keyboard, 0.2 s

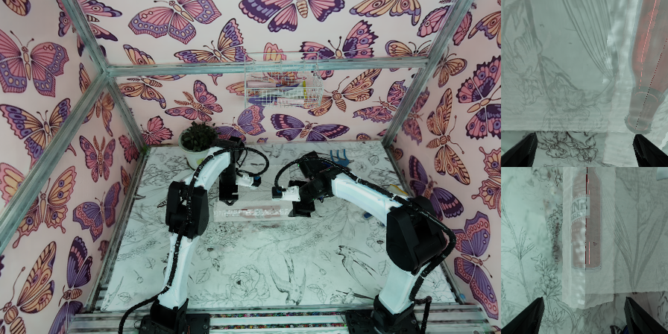R 123 785 476, -44 88 16, -4 -19 98, 74. L -97 823 550, -2 100 -2, 3 -2 -100, 90. Camera 889, -2 77 64, 100 2 0

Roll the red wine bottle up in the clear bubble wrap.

R> a8 f11 w13
